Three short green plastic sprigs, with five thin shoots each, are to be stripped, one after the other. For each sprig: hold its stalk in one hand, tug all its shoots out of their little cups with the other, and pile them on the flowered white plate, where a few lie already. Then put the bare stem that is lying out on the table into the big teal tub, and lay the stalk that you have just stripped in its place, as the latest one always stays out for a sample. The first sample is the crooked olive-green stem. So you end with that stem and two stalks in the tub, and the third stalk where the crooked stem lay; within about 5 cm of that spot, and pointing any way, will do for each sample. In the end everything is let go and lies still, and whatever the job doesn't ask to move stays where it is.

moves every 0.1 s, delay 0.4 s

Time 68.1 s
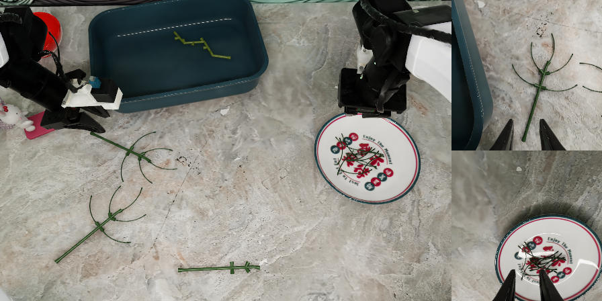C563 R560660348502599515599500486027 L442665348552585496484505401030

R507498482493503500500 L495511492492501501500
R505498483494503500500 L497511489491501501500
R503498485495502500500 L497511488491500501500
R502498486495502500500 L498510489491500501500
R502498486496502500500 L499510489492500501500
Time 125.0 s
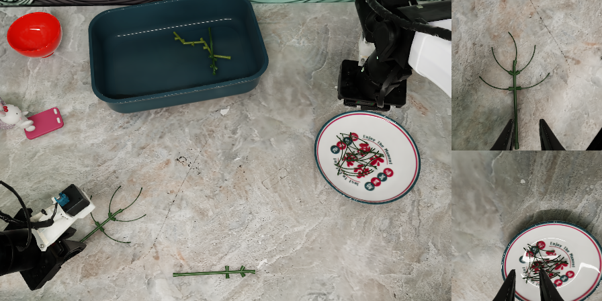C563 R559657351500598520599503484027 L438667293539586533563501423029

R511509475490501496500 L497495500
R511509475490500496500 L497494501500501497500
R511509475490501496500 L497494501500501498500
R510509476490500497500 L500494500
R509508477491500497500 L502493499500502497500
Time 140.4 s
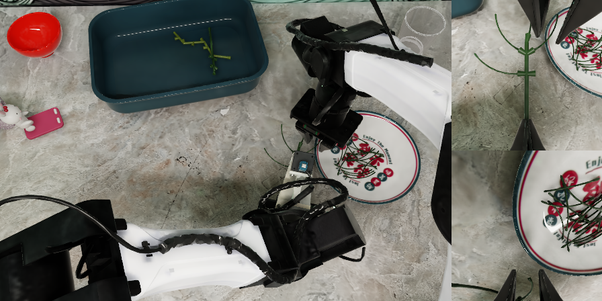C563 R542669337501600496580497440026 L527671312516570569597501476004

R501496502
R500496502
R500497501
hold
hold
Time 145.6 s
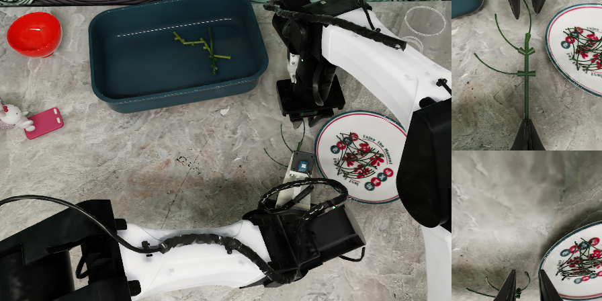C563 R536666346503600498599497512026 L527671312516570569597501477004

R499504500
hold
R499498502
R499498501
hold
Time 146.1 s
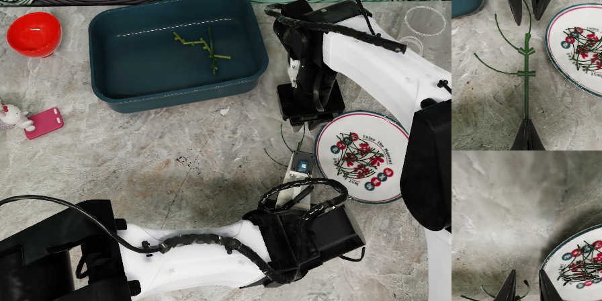C563 R536668346503600498599497512026 L527671312516570569597501477004

hold
hold
hold
hold
R499500499499499501474
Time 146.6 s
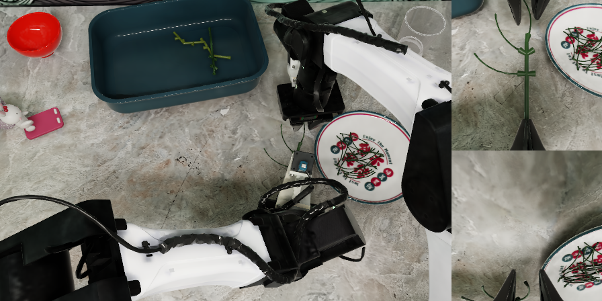C563 R536668346502600499599498512026 L527671312516570569597501477004

R499500499499499501474
R500500500499499501491
hold
R501499503
R502498505
R504497510
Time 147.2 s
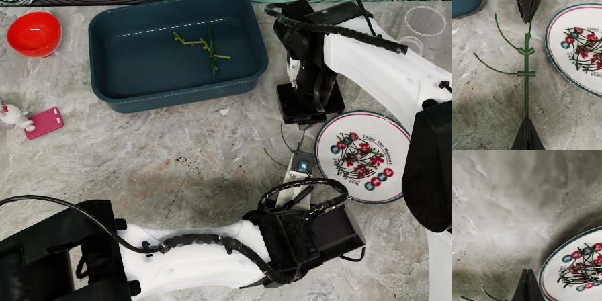C563 R536668346502600499599498513003 L527671312516570569597501477004

R506497514
R509499518 L498502499
R511503518 L497505496497501503497
R522513505497500498498 L498503498
R532523492495500498498
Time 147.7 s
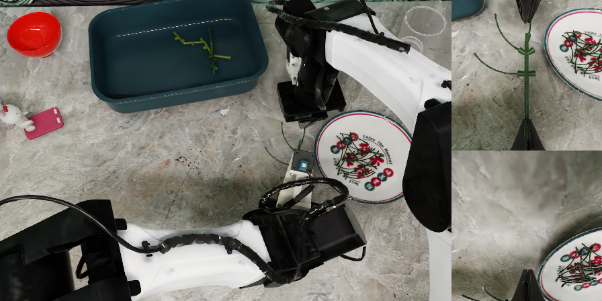C563 R536665348501600501599499515003 L528670313516568571597500478004

R531525486495500498498
R532516488 L502499501
R531508495504499501498 L502498501
R527504496505499501498 L502498501
R527508497504499501498 L502498501
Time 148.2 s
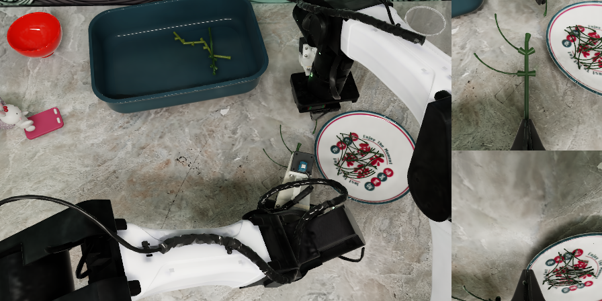C563 R546670347502600495599498513003 L527672312515571569597502476004

R525512498504499500498 L502498501
R521514497 L502498501
R518511499
R510507504
R505505505
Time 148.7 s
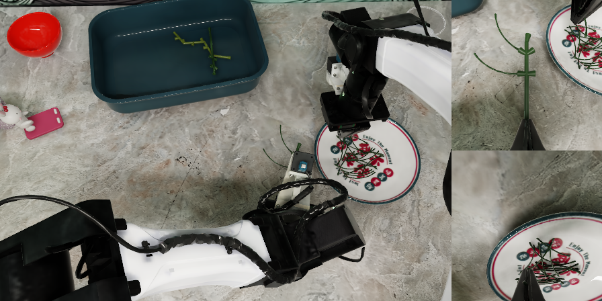C563 R556672343501600497599499514003 L527671312515571569597502476004

R503504504502500500514
R503503503501500500514
R489486503500500499511
R475470503500499499500
R464464505501499500510
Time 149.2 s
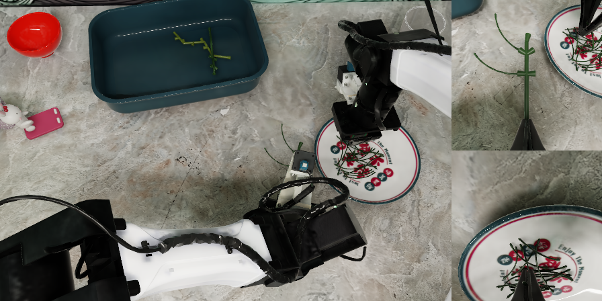C563 R560676342501600499599499514005 L527671312516571569597502476004

R457468503500499500510
R460476497498501499506
R475488495496503498500
R474497495495504498500
R470505496494503498500
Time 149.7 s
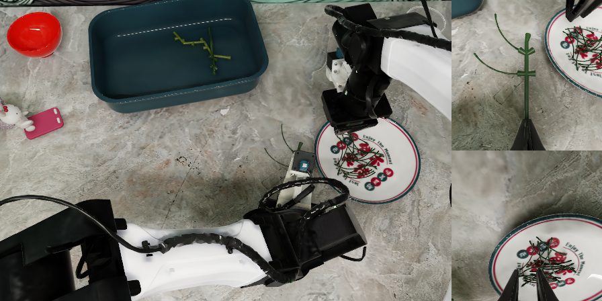C563 R549664345500600503598499519026 L527671312515571569597502476004

R461507498494503498500
R467509499495502498500
R468508498495503498500
R471507498495503498500
R473507500496503498500
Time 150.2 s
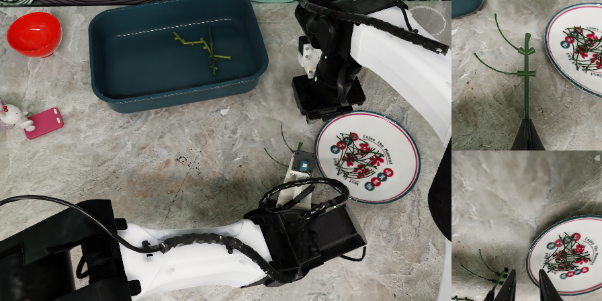C563 R537659346500600503598500520026 L527671312515571569597502476004

R486513498496503497500
R498518495495503497500
R505523494495503497500
R505527493495503497500
R504527494497503498500
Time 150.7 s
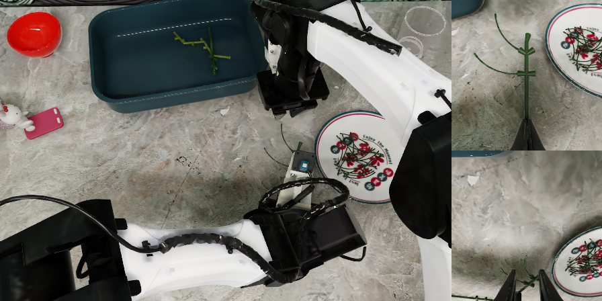C563 R524657346499600504598500522026 L527671312515570569597502477004

R501522497
R500517499
R499509502502502501500
R499505503503502501500
R499504502503502501500
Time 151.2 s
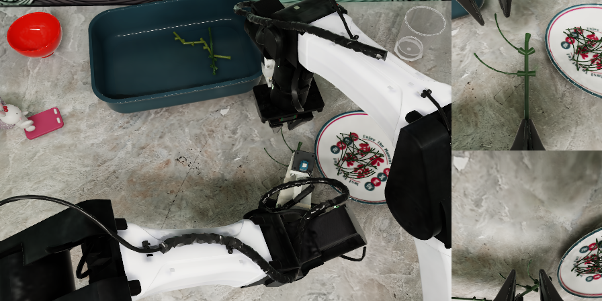C563 R526665342503600497598498521026 L527671312515570569597502477004

R499505500502502501500
R500506501
R500504502
R499502502
R499500502
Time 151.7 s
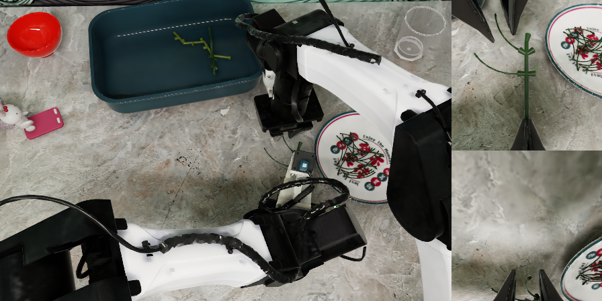C563 R526668341502600498598498521026 L527671312515570569597502477004

hold
hold
hold
R501500500501502500474
R502500500501502500474
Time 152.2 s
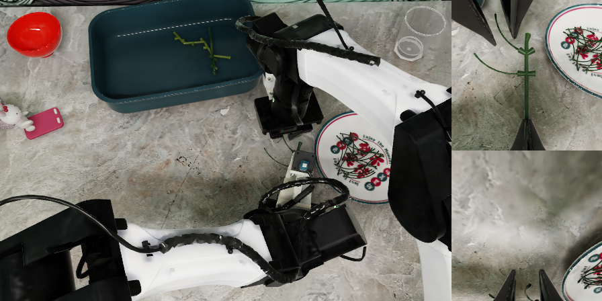C563 R526669341502600499598499521026 L527671312515570569597502477004

R501500500500502500491
R500500501
R497500503
R495499505
R491498508
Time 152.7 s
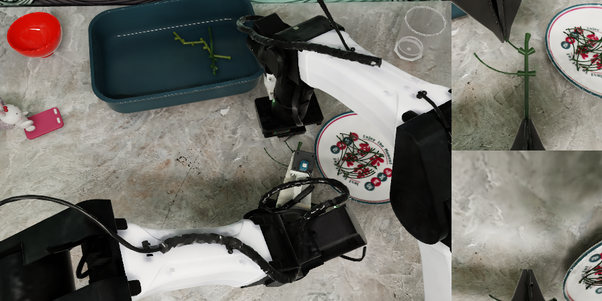C563 R526669342501600500598499519003 L527671312515570569597502477004

R488500511 L501502499
R485504513 L501505497497501499497
R484508511497499498498 L500506496497502500497
R504505506495499497498 L499505497
R523499502495499496498 L498503498
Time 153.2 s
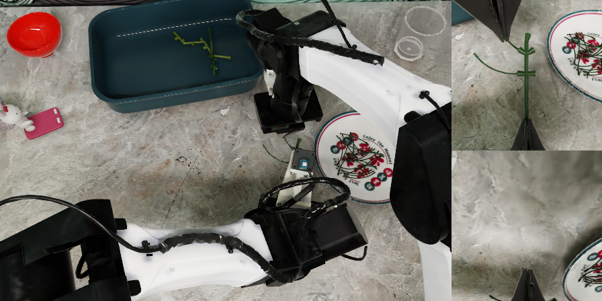C563 R525666344500600502598500518003 L527670313514568572598502478004

R539499499495499496498 L497503499
R548500500496499497498 L498502500
R545500498497498498498
R541504497499497499498
R538509498501496500498
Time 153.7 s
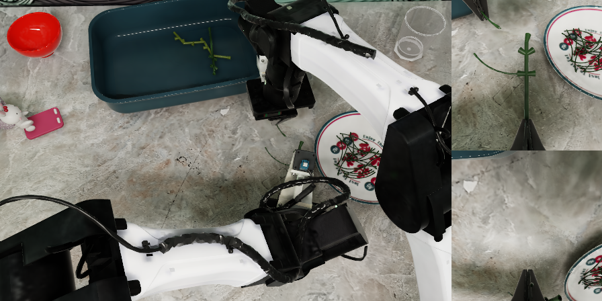C563 R525664348500600501599500517003 L528671312516571569597501477004

R538514498501495500498
R540516501502496500498
R540516504503496500498
R534513504503496500498
R531513504503495500498
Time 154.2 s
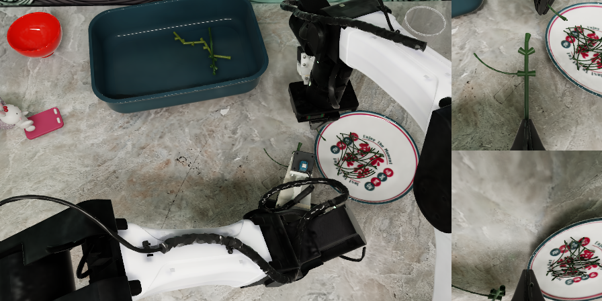C563 R546667344502600497599499515003 L527671312515571569597502477004

R529513504503495500498
R525513503502495500498
R520511503501496499498
R511508504502496499498
R505507503501496499498
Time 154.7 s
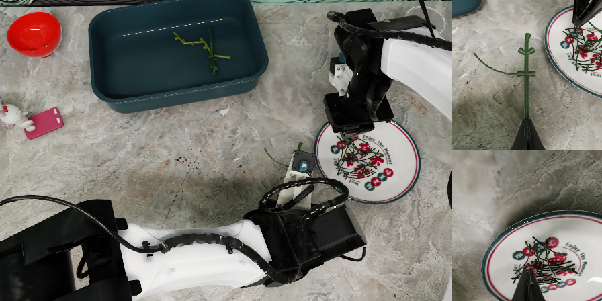C563 R559673343501600498599499515003 L528671312516571569597501477004

R503506502501497499514
R503504502500497499514
R489486501500491499511
R475467501500485499500
R465462502500482499510
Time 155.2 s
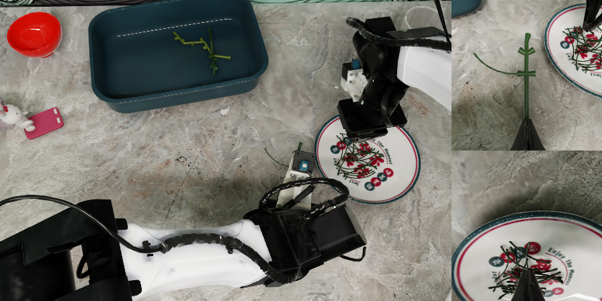C563 R563675344501600499599499517005 L528671312516571569597501476004

R457463503500481499510
R459472497498483499506
R475486494496488498500
R475496493495488497500
R470502493494487497500
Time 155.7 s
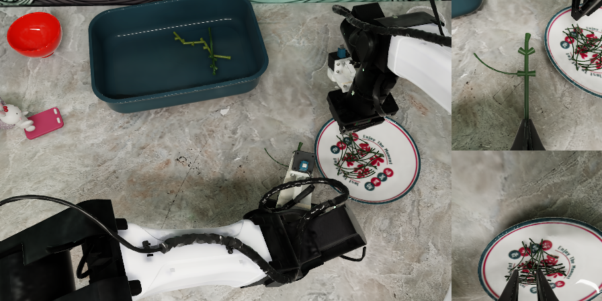C563 R553666347500600503595499530025 L528671312516571569597501476004

R461503496495485497500
R465507497495487497500
R469512489495487497500
R471515482494488497500
R467515478495486497500
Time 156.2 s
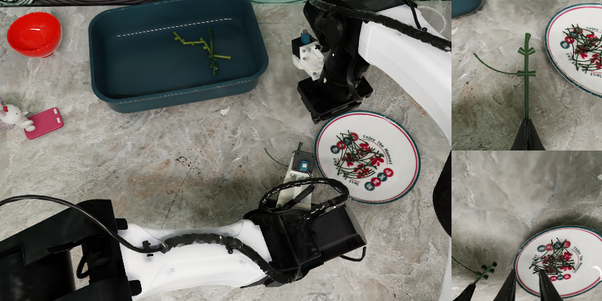C563 R537657346499600505589499546026 L528671312516570569597502477004

R474515482495488497500
R474517478495488497500
R477519477496488497500
R478520477496489497500
R487518486497492497500
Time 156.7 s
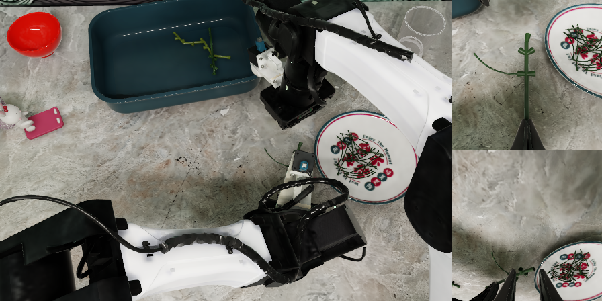C563 R523657340499600504580498559026 L527671312516570569597502477004

R496514497499495499500
R504517501499497499500
R508520499498498498500
R507519498
R505516499
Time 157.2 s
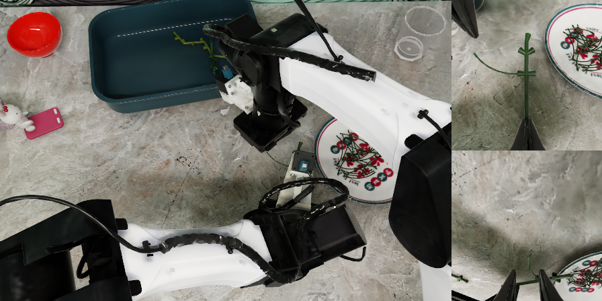C563 R516661334500600501574499567026 L527671312516570569597502477004

R503513500
R502508502
R502506503
R503506502
R504508501
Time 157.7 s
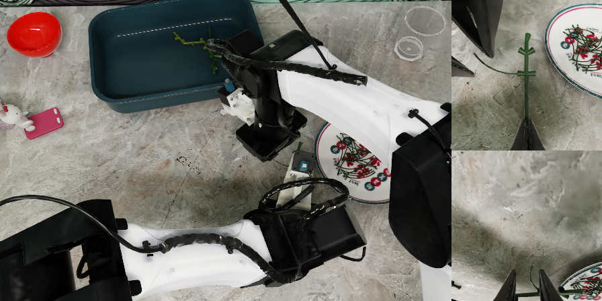C563 R519668331503600498574499567026 L527671312516570569597502477004

R504508500
R503505502
R502503502
R502500503
R502500502
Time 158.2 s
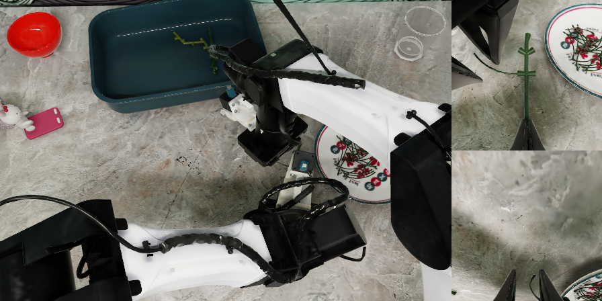C563 R520671331502600499574499567026 L527671312516570569597502477004

R503501502
R503501502
R503501501
R502501501
hold
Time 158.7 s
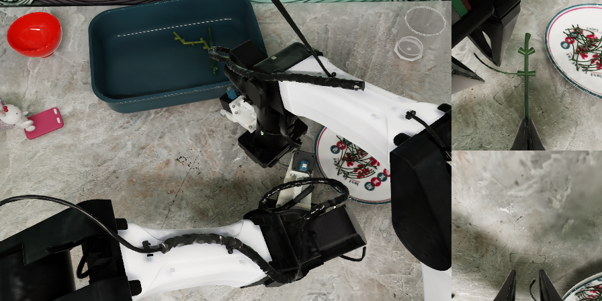C563 R519671331502600500574499567026 L527671312516570569597502477004

hold
R501501500500500500474
R502501500500500500474
R502501500500500500491
R501501500
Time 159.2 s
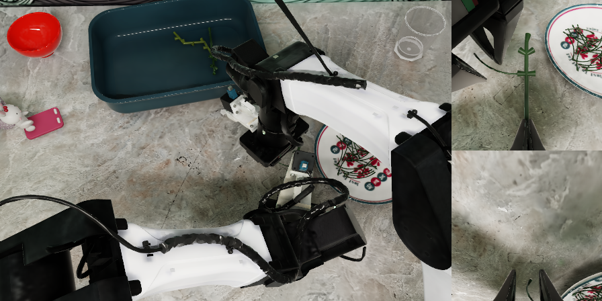C563 R520671332502600500573499568026 L527671312515570569597502477004

R498501501
R494501501
R489501502
R484501503
R479501505
R475503505 L501502498
R484496513 L502503497
R497487520 L501502497
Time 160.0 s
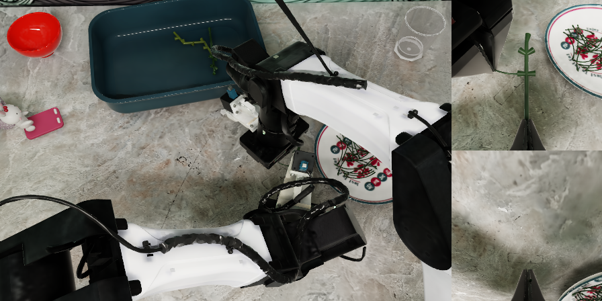C563 R520670332501600500573499568003 L527671313515569570597502477004

R511484522 L501501498
R525486520497500498498
R533491516495500497498
R531495510494498497498
R532499505495498497498
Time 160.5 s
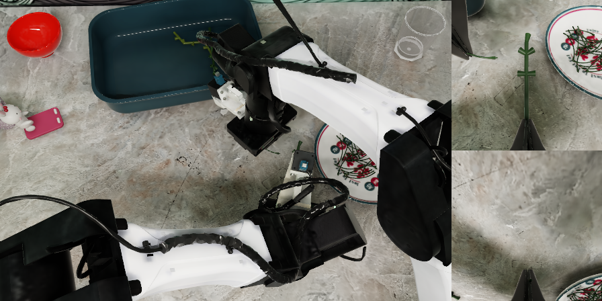C563 R517663340499600505574497568003 L528671312516570569597501477004

R533503502496497498498
R537510498496497498498
R540511497498497499498
R538507500
R534509505503497502498
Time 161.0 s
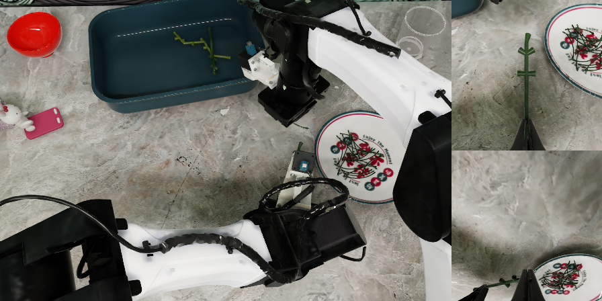C563 R530660345501600502574498567003 L528671312516570569597501477004

R531513508504497502498
R524516508503497501498
R523518507503497501498 L485499497499501500497
R522518507503497501498 L470498494498503501497
R518514507503497501498 L469494494498504500497
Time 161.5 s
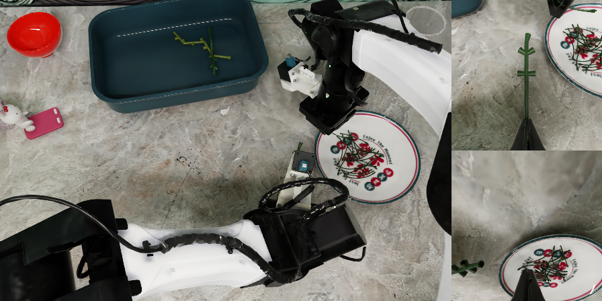C563 R549667343502600497575500566003 L527671312516571569597502477004

R514509507503498501498 L473482498498505496497
R508505507503498501498 L477477500499505493497
R506505505502498501498 L469482497498506494497
R503503503 L481486499499505495497
R501502502 L481487498498506495497
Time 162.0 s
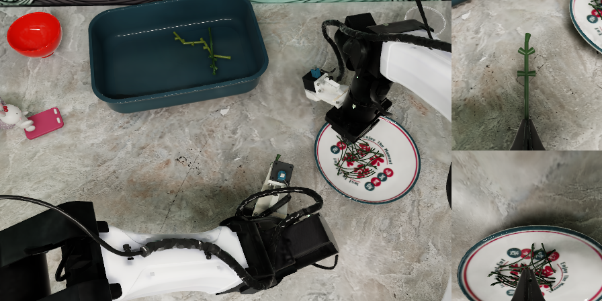C563 R558674344502600498574500567003 L515674309512574566596507474004

R498502501 L479488497498507495497
R498503500 L467488495497507496497
R498503500 L480487498499506496497
R498502500500499500514 L482487498499506496497
R498502500500500500514 L478490496498507497497
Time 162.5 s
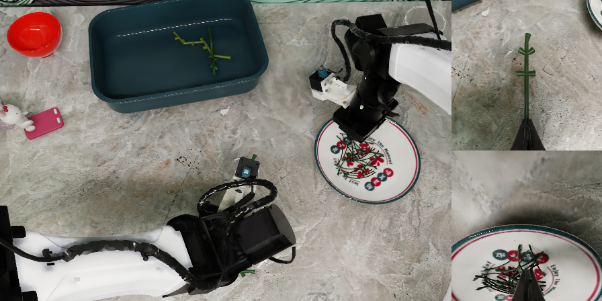C563 R560675345502600500573499568003 L501672307516577562595506468004

R498502500500500500511 L466492494497508498497
R498502500 L477490497498506497497
R493490503501497503514 L478492495498507498497
R488479506502494506514 L475494493497508499497
R483468509503491509508 L463496491496508500497
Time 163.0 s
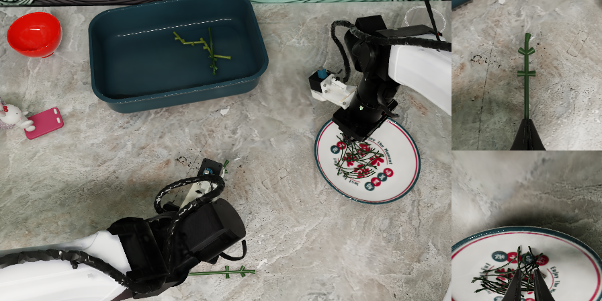C563 R560676345502600500573499568016 L487670305519579558593504463004

R484469509503492508500 L475494493497507499497
R481472500504492509500 L476495492497509500497
R478478489502492509500 L473498490496510501497
R476481484502492509500 L463498490496509501497
R470488475502490511500 L470497490496509500497
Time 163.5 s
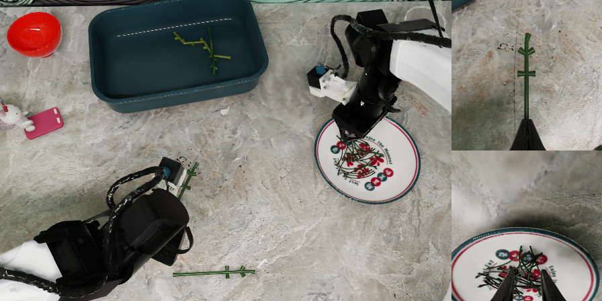C563 R558671348497600503569500572030 L473667303523581554591502459004

R466495467502488512500 L479498490496509500497
R463499463503487514500 L484501490496510501497
R470498477504490512500 L491501491497508500497
R469497480506490513500 L497500494498507499497
R467498480507489514500 L503499496499505499497
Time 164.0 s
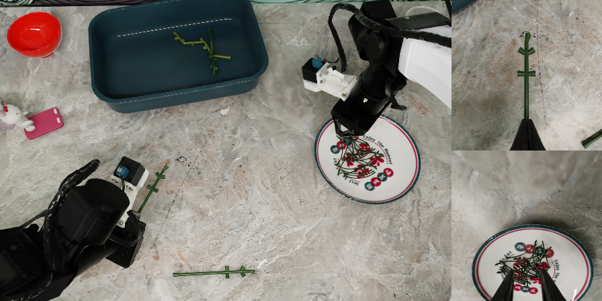C563 R552666341489599505562503578030 L460665301525583550589501454004

R464500471506488515500 L504499499500503498497
R468498478505490513500 L504498501501502498497
R468497481506490513500 L504497501501502498497
R466498479506489514500 L504497502
R463500470506487515500 L503497502
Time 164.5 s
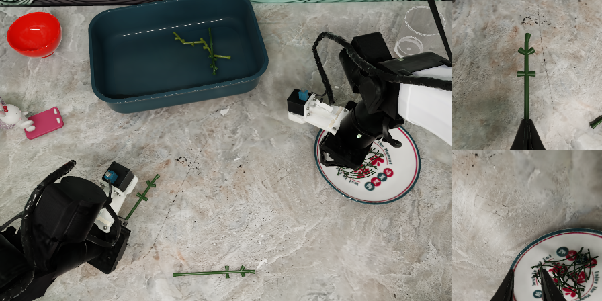C563 R543667327477597506551507586030 L457666299526585546586501450004

R468498477505490513500 L503497503
R468496479505490514500 L502497503
R467497478505490515500 L502497503
R463499470505488516500 L501498502
R469497476504490513500 L501498502
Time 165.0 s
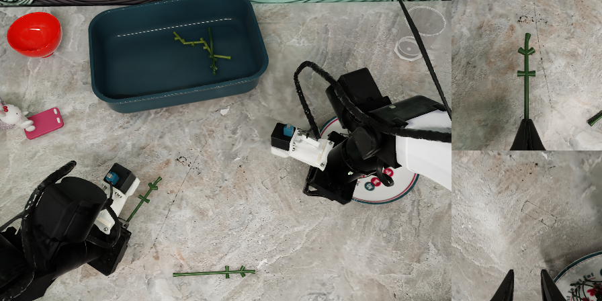C563 R533668315465594507538508592030 L457666298527585545585500448004

R467495478504491514500 L500499501
R466495477504491515500
R463498468504489516500
R469496476503492514500
R469494479503493515500
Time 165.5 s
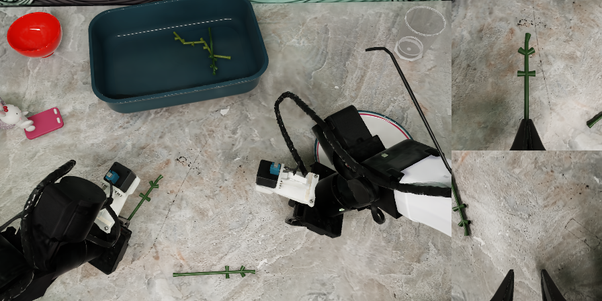C563 R525669305454589507525505597030 L458666299528584546585500448004

R468493481503493515500
R468494477503492514500
R471494479502493513500
R475492486502495512500
R477492490501496511500
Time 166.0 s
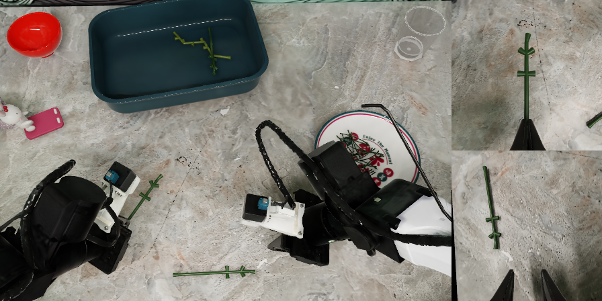C563 R516670293444583505513503599030 L458666299528584546585500448004

R479492491501496510500
R481493491501496509500
R483493491500496508500
R484493492500497508500
R484493492500497508500
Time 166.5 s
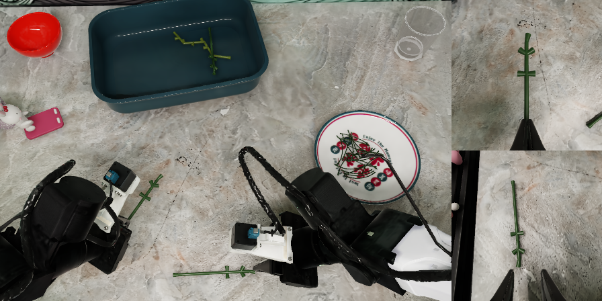C563 R509671286437578503505500600030 L458666299528584546585500448004

R484493491500497508500
R486493493500497507500
R487492497500498507500
R489492499499499506500
R490493498499499505500
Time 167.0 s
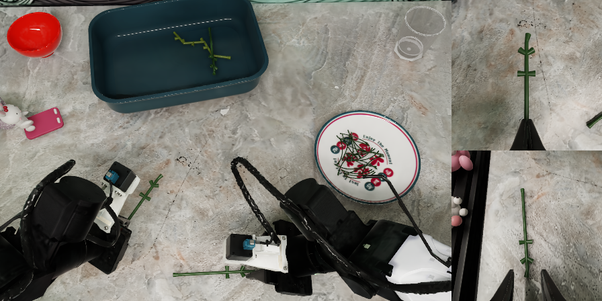C563 R507671283435576502502499600030 L458666299528584546585500448004

R491493498499498505500
R491493498499498505500
R492494498499498504500
R494496499499499503500
R496498499
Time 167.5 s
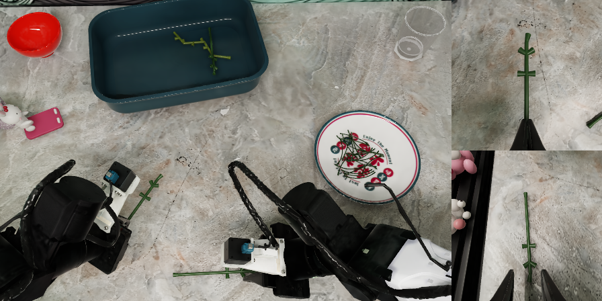C563 R506670282433574502501499600030 L458666299528584546585500448004

R498499500
hold
hold
hold
R487509501500499499500
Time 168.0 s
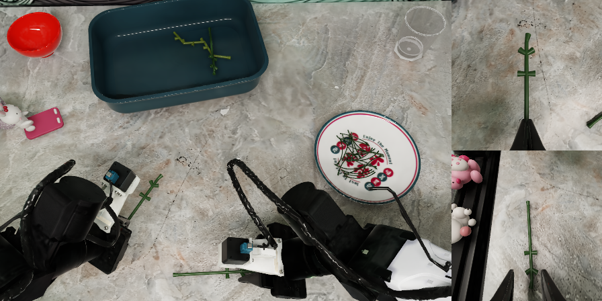C563 R504669282430571500500500600030 L458666299528584546585500448004

R475517501500498499500
R467520503501498500500
R463515508503500502500
R460509513505502504500
R469505513506503504500
R483506512505503502500
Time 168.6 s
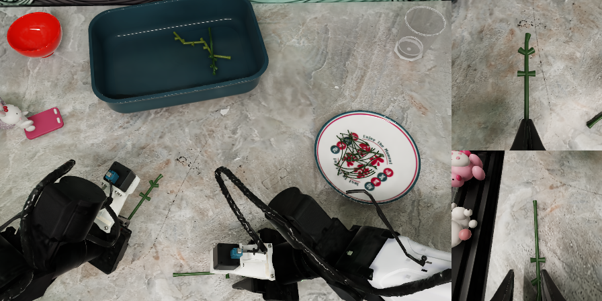C563 R498676279433574493495505600030 L458666299528584546585500448004

R495507510504504501500
R497507510503503501500
R499507508503503500487
R502506506502503499487
R504506505502503497493
